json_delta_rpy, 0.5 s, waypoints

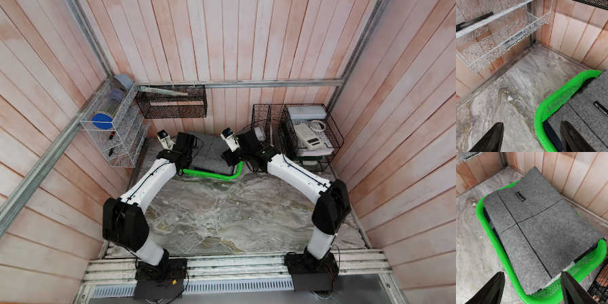R 407 21 245, 60 52 -60, 66 -75 0, 57. L 420 289 239, 64 55 -54, 65 -76 -1, 56. Camera -128 28 887, 64 -1 -77, -3 -100 -1

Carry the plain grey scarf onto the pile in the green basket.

{"right": {"position": {"x": 0.4, "y": 0.5, "z": -5.0}, "rotation": {"roll": -0.6, "pitch": 0.6, "yaw": 0.1}}, "left": {"grip": 0.65}}
